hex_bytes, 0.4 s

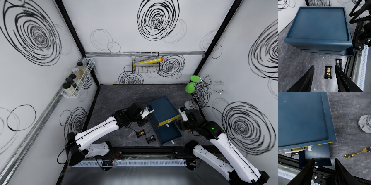R 306 692 296, -16 84 51, 97 4 24, 51. L 54 663 318, 63 70 33, 45 1 -89, 53. Camera 893, 0 76 65, 100 0 0

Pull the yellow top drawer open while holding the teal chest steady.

7AB6E57E48998706FC70FA6B7248AE8017567FA697
